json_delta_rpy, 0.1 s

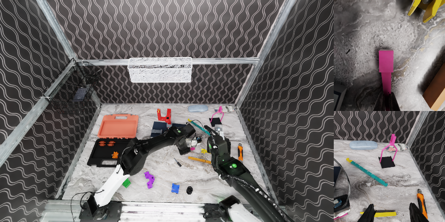R 298 -283 224, 85 -29 -44, -21 -95 23, 46. L 331 -132 14, 9 -28 -95, -96 -28 -1, 8. Camera -82 -44 870, 66 4 -75, 3 -100 -3

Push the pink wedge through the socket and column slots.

{"right": {"position": {"x": -1.6, "y": 6.7, "z": -0.1}, "rotation": {"roll": -2.5, "pitch": -0.5, "yaw": 2.9}, "grip": 0.49}, "left": {"position": {"x": -0.9, "y": 2.3, "z": 10.8}, "rotation": {"roll": -1.3, "pitch": 0.1, "yaw": -1.2}, "grip": 0.00}}
